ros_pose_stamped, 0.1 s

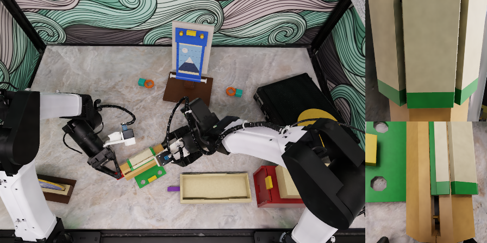R 260 26 37, -1 65 -76, 80 47 39, 61. L 193 181 35, -59 -58 -56, -50 -29 82, 24. Camera 11 -5 708, 47 -1 -88, 0 -100 1
right_pose: {position: {x: 0.2601, y: 0.0262, z: 0.0375}, orientation: {x: -0.415, y: -0.842, z: -0.308, w: 0.158}}
right_gripper: {position: 0.0605}
left_pose: {position: {x: 0.1928, y: 0.1808, z: 0.0351}, orientation: {x: 0.789, y: -0.399, z: -0.149, w: 0.443}}
left_gripper: {position: 0.0237}

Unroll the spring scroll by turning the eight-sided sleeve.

right_pose: {position: {x: 0.2652, y: 0.0271, z: 0.0397}, orientation: {x: -0.416, y: -0.840, z: -0.315, w: 0.148}}
right_gripper: {position: 0.0209}
left_pose: {position: {x: 0.1927, y: 0.1807, z: 0.0353}, orientation: {x: 0.789, y: -0.399, z: -0.149, w: 0.443}}
left_gripper: {position: 0.0000}
